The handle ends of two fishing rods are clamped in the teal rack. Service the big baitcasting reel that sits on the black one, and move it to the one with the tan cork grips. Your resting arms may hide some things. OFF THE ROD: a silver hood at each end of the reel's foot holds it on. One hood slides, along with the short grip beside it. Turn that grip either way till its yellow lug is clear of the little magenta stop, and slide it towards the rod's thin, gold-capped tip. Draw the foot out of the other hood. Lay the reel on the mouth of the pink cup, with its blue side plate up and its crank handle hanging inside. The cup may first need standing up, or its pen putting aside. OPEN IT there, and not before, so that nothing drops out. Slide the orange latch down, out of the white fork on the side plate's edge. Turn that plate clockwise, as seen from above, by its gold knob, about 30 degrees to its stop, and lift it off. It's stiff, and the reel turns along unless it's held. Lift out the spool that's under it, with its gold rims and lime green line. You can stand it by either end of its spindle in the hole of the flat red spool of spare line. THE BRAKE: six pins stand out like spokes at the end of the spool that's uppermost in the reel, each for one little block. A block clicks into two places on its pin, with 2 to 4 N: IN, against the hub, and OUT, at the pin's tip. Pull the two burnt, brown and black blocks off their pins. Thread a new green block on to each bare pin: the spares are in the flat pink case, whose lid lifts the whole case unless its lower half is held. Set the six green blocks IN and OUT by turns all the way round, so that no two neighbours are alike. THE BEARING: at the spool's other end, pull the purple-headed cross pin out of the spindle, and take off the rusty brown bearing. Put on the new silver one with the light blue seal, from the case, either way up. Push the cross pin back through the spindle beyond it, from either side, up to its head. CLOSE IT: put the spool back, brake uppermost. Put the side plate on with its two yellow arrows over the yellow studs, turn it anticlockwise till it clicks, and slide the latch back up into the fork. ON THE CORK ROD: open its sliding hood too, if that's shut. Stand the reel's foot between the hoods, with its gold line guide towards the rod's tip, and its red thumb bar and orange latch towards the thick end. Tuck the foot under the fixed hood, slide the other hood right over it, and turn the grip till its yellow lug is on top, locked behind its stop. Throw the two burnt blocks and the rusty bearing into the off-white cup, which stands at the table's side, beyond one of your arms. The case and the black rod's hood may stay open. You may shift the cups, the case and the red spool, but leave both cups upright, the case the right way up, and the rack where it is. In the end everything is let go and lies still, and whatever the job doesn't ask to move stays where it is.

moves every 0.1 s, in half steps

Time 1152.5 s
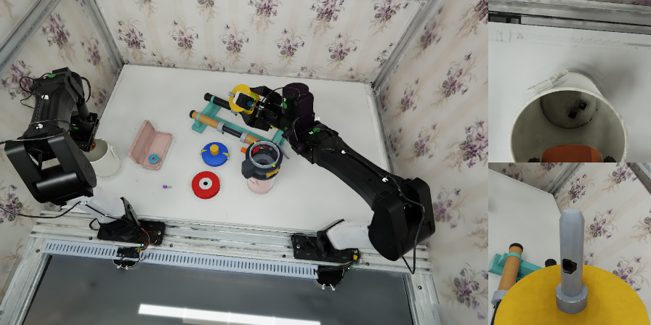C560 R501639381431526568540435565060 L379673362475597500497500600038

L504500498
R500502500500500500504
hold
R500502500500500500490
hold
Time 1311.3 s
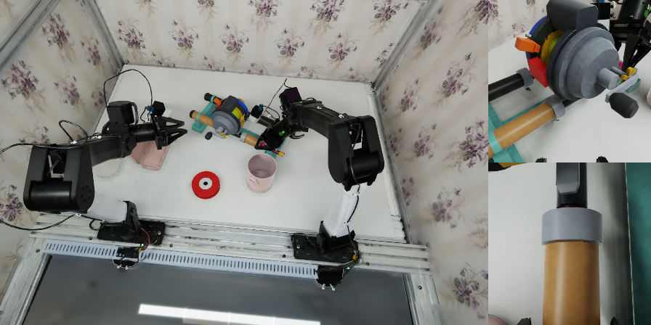C560 R516695381441580507545526585047 L453671380589525538539499408028

R500506500
hold
hold
hold
hold
R500500500500500500484
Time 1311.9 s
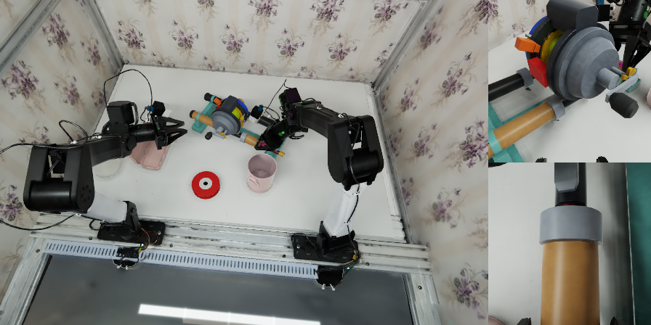C560 R516696381441580507545526585043 L453671380589525538539499408028

R500500500498500500484
R500500500500500500491
hold
hold
hold
R500500502500500500506
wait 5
R490500505507502509500
R481498510514504517500
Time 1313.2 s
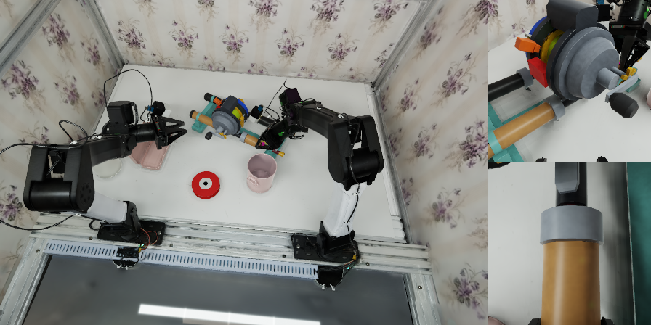C560 R515696381439579507545527585034 L453671380589525538539499408028

R473498515516506523500
R471496517518506522500
R471496517516506523500
R471496517516506521500
R479496512513504513500
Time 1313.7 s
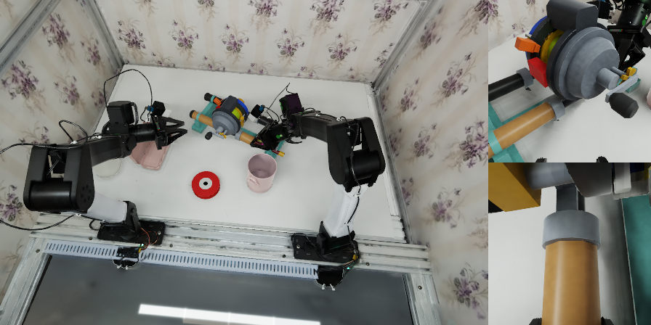C560 R510696383429569516545527585033 L453671380589525538539499408028

R487496509511502507500
R491496507508500503500
R491496507506500501500
R491496507506500501500
R491496507506500503500
R491496507506500501500
R491496507506500501500
R491496507522500494500
R491496507537500486500
